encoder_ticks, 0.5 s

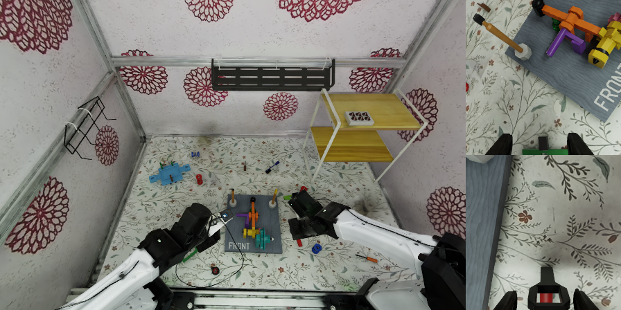R joints 38 83 45 -39 6 26, 231 -150 59, 27 6 -96, 19 -98 0, 49. L joints -39 50 33 -33 -5 25, 210 154 139, 56 -34 -75, -78 -52 -35, 44. Camera -74 76 833, 65 2 -76, 2 -100 -1
2477,2989,2562,1608,2112,2344,49,1601,2615,2422,1672,1988,2335,44

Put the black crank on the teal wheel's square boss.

2474,3000,2557,1616,2111,2351,50,1601,2615,2422,1672,1988,2335,43
